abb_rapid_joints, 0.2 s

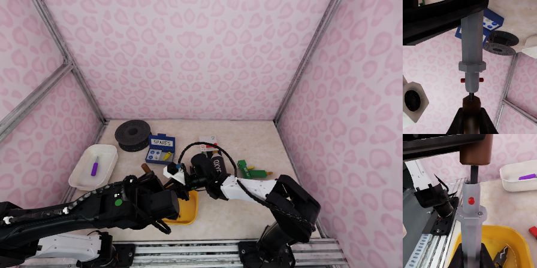R joints 48 92 47 21 -50 -4, 178 89 182, -18 95 -26, 96 11 -24, 17. L joints -77 70 70 -75 -62 87, 192 127 279, 89 9 -46, -24 93 -29, 18. Camera -105 -28 828, 66 -4 -75, -2 -100 3
T_ROB_R: MoveAbsJ [48.3,91.6,47.0,21.4,-49.7,-3.7], vmax, fine, tool0;
T_ROB_R: g_MoveTo 16.9;
T_ROB_L: MoveAbsJ [-77.4,70.1,69.6,-75.2,-62.2,86.8], vmax, fine, tool0;
T_ROB_L: g_MoveTo 17.6;

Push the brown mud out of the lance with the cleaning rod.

T_ROB_R: MoveAbsJ [48.3,92.2,47.3,21.2,-50.0,-2.6], vmax, fine, tool0;
T_ROB_R: g_MoveTo 0.0;
T_ROB_L: MoveAbsJ [-77.4,70.3,69.8,-75.6,-63.6,86.6], vmax, fine, tool0;
T_ROB_L: g_MoveTo 0.0;
